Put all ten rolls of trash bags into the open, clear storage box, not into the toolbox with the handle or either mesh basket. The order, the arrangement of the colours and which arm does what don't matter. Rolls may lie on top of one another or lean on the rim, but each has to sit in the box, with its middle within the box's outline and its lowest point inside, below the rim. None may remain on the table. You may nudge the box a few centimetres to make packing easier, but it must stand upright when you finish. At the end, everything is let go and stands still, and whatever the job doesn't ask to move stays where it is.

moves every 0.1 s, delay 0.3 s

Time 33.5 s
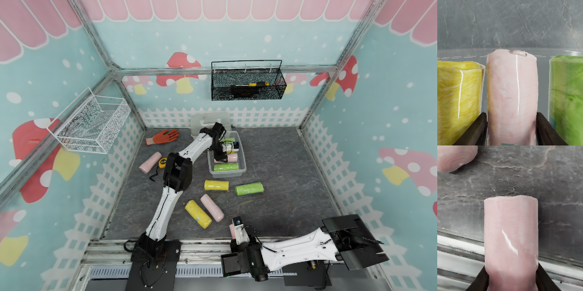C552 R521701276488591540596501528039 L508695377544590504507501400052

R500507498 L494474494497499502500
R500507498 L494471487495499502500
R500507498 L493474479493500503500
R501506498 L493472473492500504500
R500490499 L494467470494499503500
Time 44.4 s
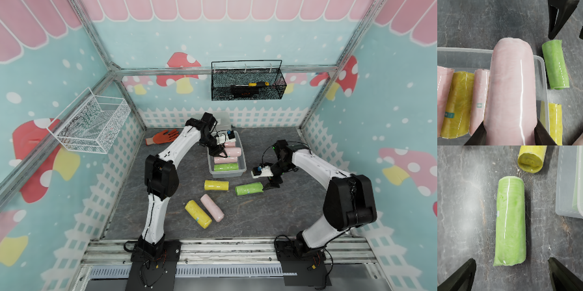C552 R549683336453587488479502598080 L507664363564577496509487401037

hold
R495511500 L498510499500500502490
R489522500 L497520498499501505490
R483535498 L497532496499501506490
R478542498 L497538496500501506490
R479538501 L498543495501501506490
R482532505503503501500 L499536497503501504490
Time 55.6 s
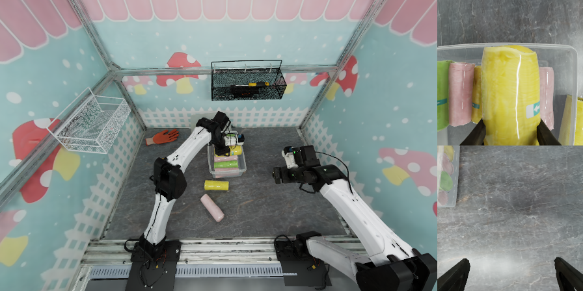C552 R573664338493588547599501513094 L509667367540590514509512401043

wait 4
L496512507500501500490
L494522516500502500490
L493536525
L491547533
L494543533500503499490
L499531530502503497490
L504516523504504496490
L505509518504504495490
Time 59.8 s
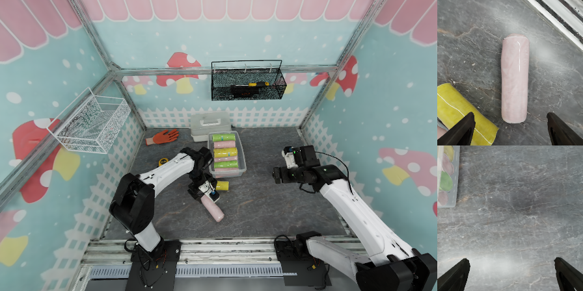C552 R573664339493588547599501513094 L482680315528591469425501433078

L498501496
L499500497
L499500499
hold
hold
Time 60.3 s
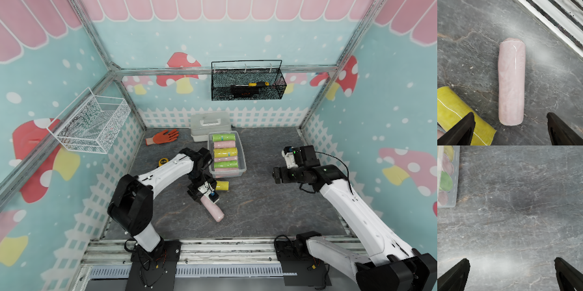C552 R573664339493588547599501513094 L481680313528590468425500434078

hold
L504511497
L507522493
L512534490
L517539492
L518538497503498498500
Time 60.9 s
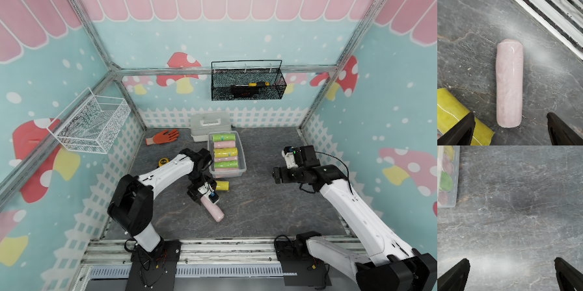C552 R573664339493588547599501513094 L481681312527590466424498435078

L518536501503498498500
L516530504503497498500
L514526504502497499500
L511521505502497499460
L508519506501497499460
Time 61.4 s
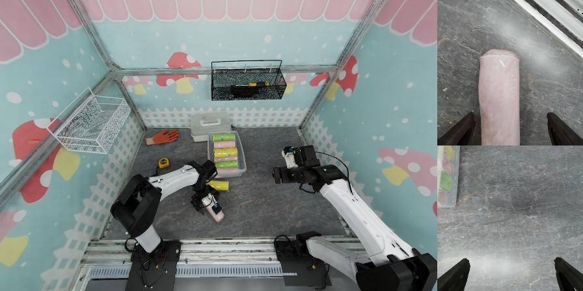C552 R573664339493588547599501513094 L485693306526590465423498437078

L505516505500498500460
L503513504500498500460
L503512504500498501465
L503511504500498501466
L503510504500498501465
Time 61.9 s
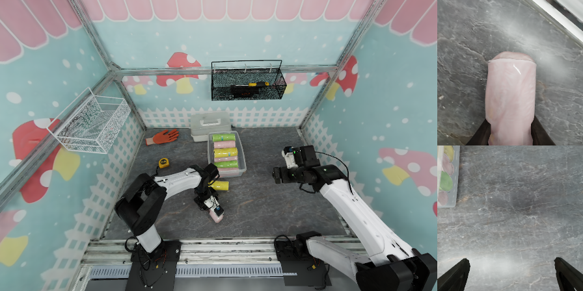C552 R573664339493588547599501513094 L487698306527590467423500436035

L503510504
L498494510
L494477516
L489452528501494501490
L485431538501490501490
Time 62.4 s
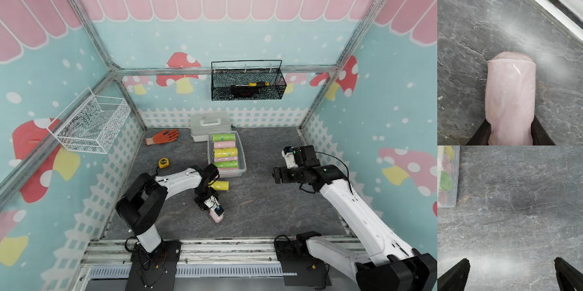C552 R573664339493588547599501513094 L487698306528590467424500435035

L486421545501481502490
L488420545499475504490
L499432549497467505490
L509446554495461505490
L522471559492457505490
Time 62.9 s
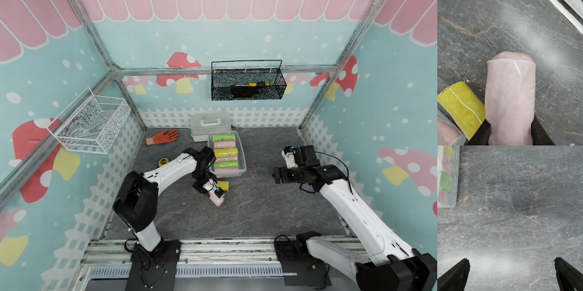C552 R573664339493588547599501513094 L487679321534591475433505426035

L530486563492455504490
L532495561493459503490
L532498557495463502490
L527501545497471501490
L522503537498477501490
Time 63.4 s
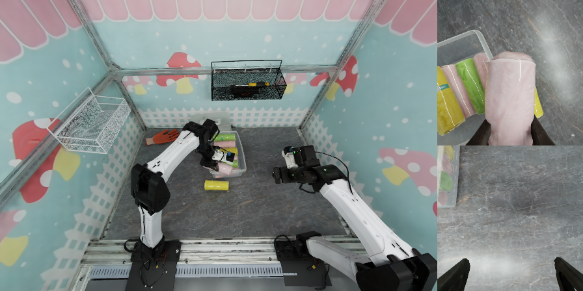C552 R573664339493588547599501513094 L498662345542590491472503404035

L512507524499484501490
L507509518500488501490
L501505510501492502490
L501501508502495501490
L500501507502497501490
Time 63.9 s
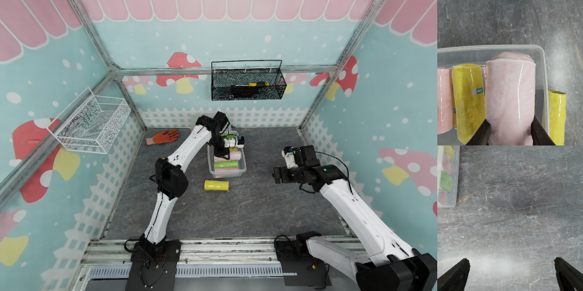C552 R573664339493588547599501513094 L509665360543590499501499400035

L500501507502498501490
L500501507503499501490
L500501507503499501490
L500499506503499500490
L500498505
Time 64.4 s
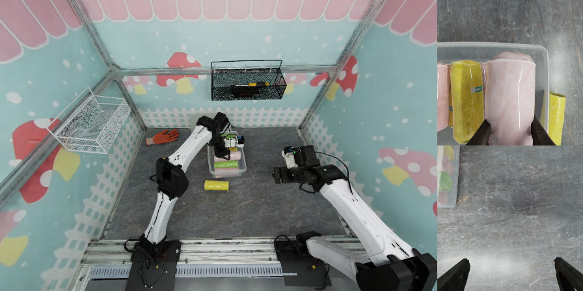C552 R573664339493588547599501513094 L509666360542591500507496400035

L500498503
L500498501
hold
hold
hold
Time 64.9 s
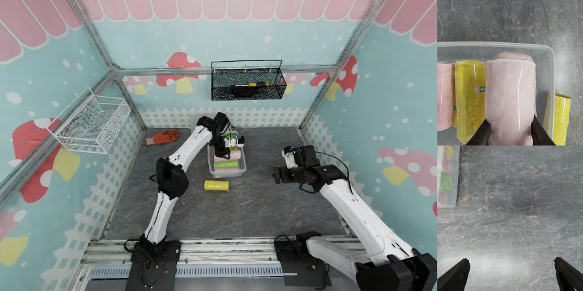C552 R573664339493588547599501513094 L510666362542591502508499400035

L498513503
L497528507
L496537512
L498532517
L499522521505500497490
L498524519503501498490
L497520512501501500516
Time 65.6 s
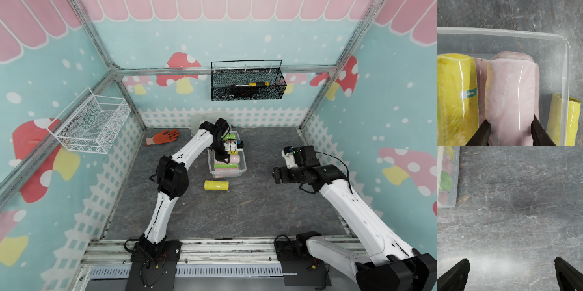C552 R573664339493588547599501513094 L509676362540592499508496400035

L498514507500502500516
L498506503500501500514
L497502503
L497487502
L497471502
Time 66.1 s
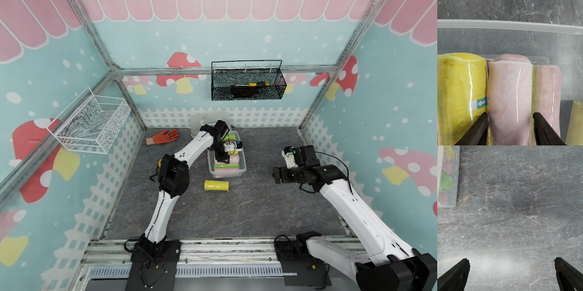C552 R573664339493588547599501513094 L510682367541591502509499400049

R485498498500496498500 L489456493500497500500
R469496496501491497500 L479452480499492501500
R446500493503478493492 L455457462496481502500
R434504491504469491492 L440450456498471502500
R432507492507462489486 L427451460503460500513
